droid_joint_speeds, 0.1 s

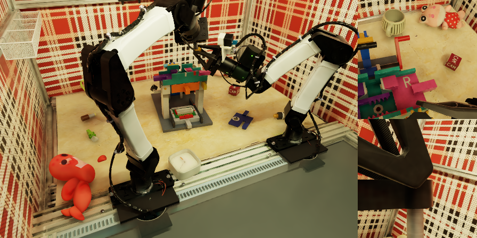R joints 51 76 28 71 -2 -19, 247 -3 335, 57 72 39, 66 -69 30, 27. L joints -62 74 92 -49 -24 -25, 232 24 392, 72 -50 -48, -48 -86 16, 39. Camera -517 394 640, 75 -32 -58, -39 -92 0

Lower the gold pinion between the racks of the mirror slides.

[0.00, 0.00, 0.00, 0.00, 0.00, 0.00, 1.00, 0.05, 0.06, -0.02, 0.08, 0.05, 0.03, 0.56]
